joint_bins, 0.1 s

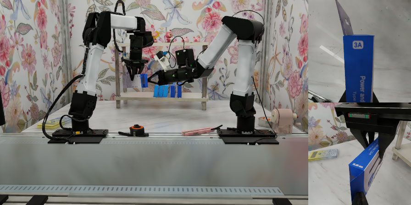R joints 51 86 35 40 -15 1, 243 57 185, 39 90 -19, 91 -41 -6, 0. L joints -32 108 108 -87 -6 -69, 312 133 187, 8 8 -99, 60 -80 -1, 21. Camera -1071 -17 333, 98 4 -19, 4 -100 -1

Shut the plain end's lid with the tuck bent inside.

130 130 130 130 129 128 0 128 128 128 128 128 128 52
